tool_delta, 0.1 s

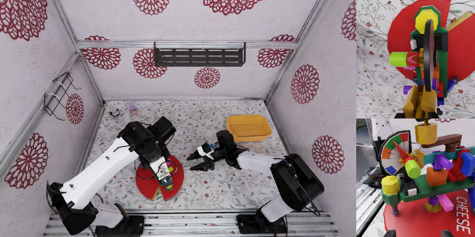R 61 725 341, -95 17 -27, -28 0 96, 40. L -71 637 309, 13 98 18, -88 19 -43, 20. Camera 885, 0 77 64, 100 0 0

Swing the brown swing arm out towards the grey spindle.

R500500500500500500499 L500501501499501499499
